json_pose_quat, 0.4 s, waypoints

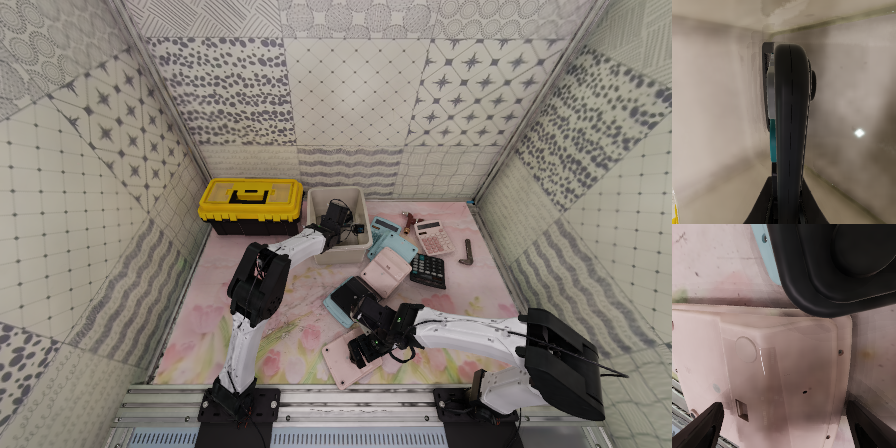R 119 -29 29, -6 29 -95, 45 -85 -29, 91. L 539 75 81, 76 0 -65, -65 -1 -76, 15. Camera -44 60 799, 63 0 -77, 0 -100 0
{"right": {"position": [0.119, -0.029, 0.029], "rotation": [0.150, -0.961, -0.232, -0.005], "gripper": 0.091}, "left": {"position": [0.539, 0.075, 0.081], "rotation": [0.294, -0.645, 0.640, -0.297], "gripper": 0.015}}

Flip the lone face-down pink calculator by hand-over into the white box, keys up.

{"right": {"position": [0.117, -0.031, 0.024], "rotation": [0.145, -0.962, -0.230, -0.003], "gripper": 0.092}, "left": {"position": [0.539, 0.075, 0.079], "rotation": [0.294, -0.642, 0.643, -0.295], "gripper": 0.000}}
